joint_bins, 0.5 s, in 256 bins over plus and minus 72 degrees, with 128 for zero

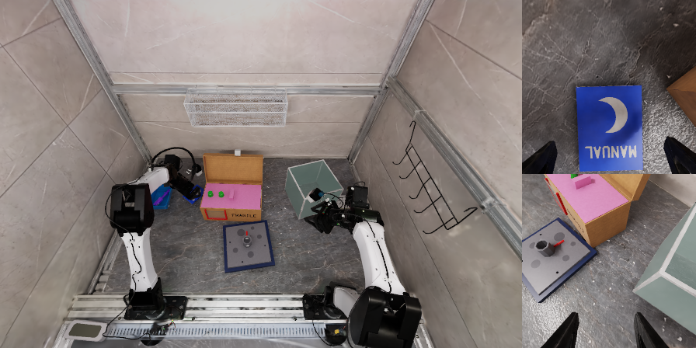R joints -11 65 50 -48 -43 -52, 269 -243 200, 46 61 -65, 79 -61 -1, 50. L joints 2 126 94 -40 14 38, 491 279 46, 30 -25 -92, -63 -78 0, 94. Camera -131 -48 905, 65 -1 -76, 0 -100 1

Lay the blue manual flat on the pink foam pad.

128 128 128 128 128 128 133 128 130 123 135 128 128 255
